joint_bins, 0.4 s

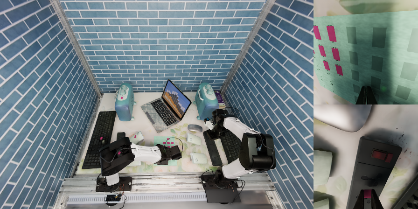R joints -3 89 54 -54 0 -20, 254 -322 56, 2 0 -100, 27 -96 1, 11. L joints -71 102 53 -30 -23 22, 167 20 15, 43 -4 -90, -90 1 -43, 0. Camera -129 64 884, 64 -1 -77, -2 -100 0

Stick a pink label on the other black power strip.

128 131 123 136 128 128 0 128 128 128 129 128 128 0
